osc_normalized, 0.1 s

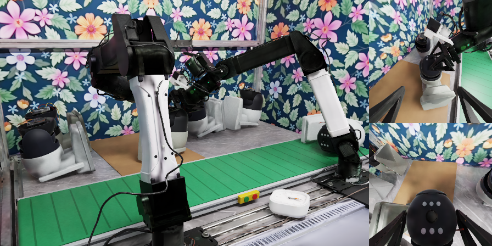R 478 8 161, 67 37 -64, 31 -93 -21, 92. L 442 139 227, 29 -87 -40, -94 -34 4, 96. Camera -436 544 411, 81 -51 -27, -53 -85 1

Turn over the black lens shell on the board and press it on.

[0.000, 0.000, 0.000, 0.000, 0.000, 0.000, -0.69, 0.000, 0.000, 0.000, 0.000, 0.000, 0.000, -1.00]
